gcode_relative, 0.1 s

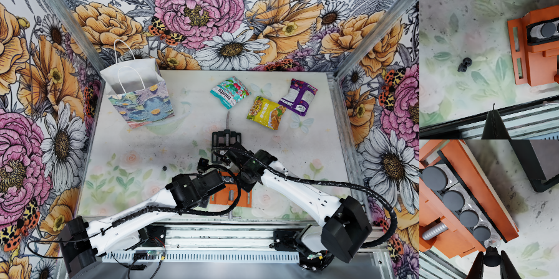R 211 -88 79, 0 -1 -100, 82 -58 0, 18. L 152 92 124, 16 -4 -99, -25 -97 -1, 0. Camera 58 51 912, 35 0 -94, 4 -100 1

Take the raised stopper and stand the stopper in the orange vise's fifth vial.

T1 G91 G1 X-0.6 Y-0.6 Z-0.5 A0.0 B0.0 C0.0 S13.6
